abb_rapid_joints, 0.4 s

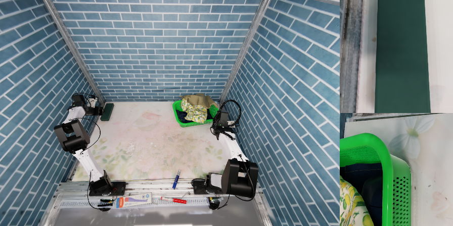R joints -10 73 50 -19 13 74, 359 -402 176, 68 -34 -65, -72 -15 -67, 55. L joints 25 121 101 -34 16 20, 511 492 133, 63 -1 -78, -1 -100 1, 88. Camera -142 -50 879, 65 -2 -76, -2 -100 1
T_ROB_R: MoveAbsJ [-9.5,73.1,50.3,-18.8,12.8,73.9], vmax, fine, tool0;
T_ROB_R: g_MoveTo 54.8;
T_ROB_L: MoveAbsJ [25.4,120.5,100.8,-33.8,16.2,19.9], vmax, fine, tool0;
T_ROB_L: g_MoveTo 87.6;

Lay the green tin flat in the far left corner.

Stop;
